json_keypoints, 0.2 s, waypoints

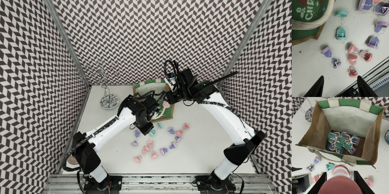R 359 -52 306, 49 41 -77, 51 -85 -13, 40. L 236 79 182, 12 -11 -99, -72 -69 -2, 57. Camera -112 62 883, 63 1 -77, 0 -100 -1
{"right": {"points": [300.6, -101.3, 398.6, 343.9, -27.0, 309.7, 374.1, -77.9, 301.9]}, "left": {"points": [221.7, 92.2, 300.6, 208.5, 53.1, 181.5, 264.0, 105.9, 182.7]}}

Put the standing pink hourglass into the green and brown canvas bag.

{"right": {"points": [317.5, -61.0, 414.7, 370.9, 9.4, 331.4, 387.4, -23.4, 322.7]}, "left": {"points": [187.0, 86.6, 243.4, 166.4, 50.4, 124.5, 216.9, 108.3, 123.0]}}
